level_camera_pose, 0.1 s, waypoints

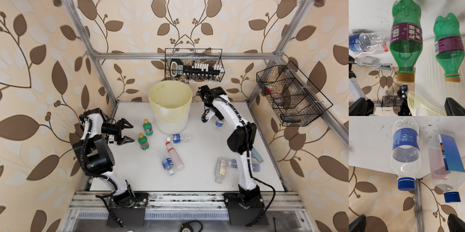R 285 685 592, 56 76 33, -48 -2 88, 93. L -249 701 440, 73 66 18, -24 1 97, 92. Camera 891, -1 78 63, 100 1 0
R571671398556576533452498588093 L438675360573566518476501597092

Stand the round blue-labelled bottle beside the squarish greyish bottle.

R571670398556576533452498587093 L438675360574565518476501597093
